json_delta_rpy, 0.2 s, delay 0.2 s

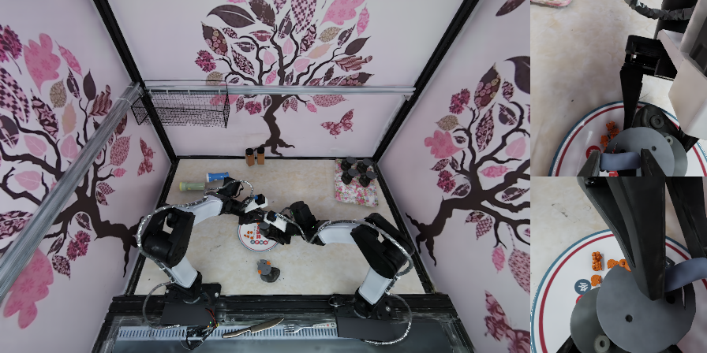R 247 35 63, 13 80 -58, 99 -17 -1, 55. L 285 75 110, 5 -82 -57, -100 -9 4, 29. Camera -145 37 903, 63 4 -78, 7 -100 1

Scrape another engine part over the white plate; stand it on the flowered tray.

{"right": {"position": {"x": -1.0, "y": 1.2, "z": 0.9}, "rotation": {"roll": 0.2, "pitch": -0.1, "yaw": 0.2}, "grip": 0.15}, "left": {"position": {"x": -6.8, "y": 18.1, "z": -4.1}, "rotation": {"roll": 3.3, "pitch": 0.3, "yaw": 3.7}, "grip": 0.00}}
